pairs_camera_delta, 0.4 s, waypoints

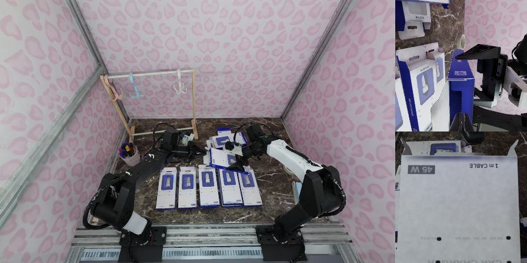R 152 142 812, -74 43 52, 1 -76 65, 89. L 28 105 788, 93 11 35, 34 -63 -70, 0. Camera 876, 0 -64 -77

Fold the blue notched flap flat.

R: position x=+3 y=+0 z=+1 rotation rx=-0.4 ry=+0.0 rz=+0.5 grip=-2 | L: position x=-1 y=-5 z=+0 rotation rx=+1.0 ry=+0.3 rz=-0.6 grip=+1
